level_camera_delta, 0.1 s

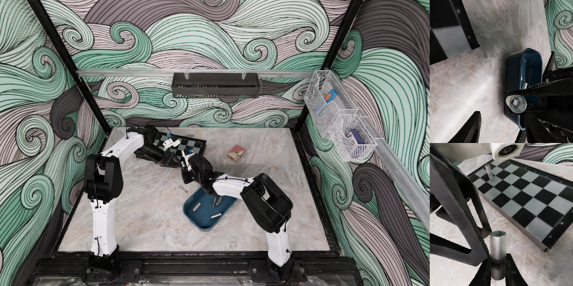R -133 789 520, -58 53 62, 80 21 56, 16. L -168 782 532, 76 63 -14, 53 -74 -42, 49. Camera 909, 0 76 65, 100 -1 0

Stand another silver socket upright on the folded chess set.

R499502499499499500484 L516490509507500494501
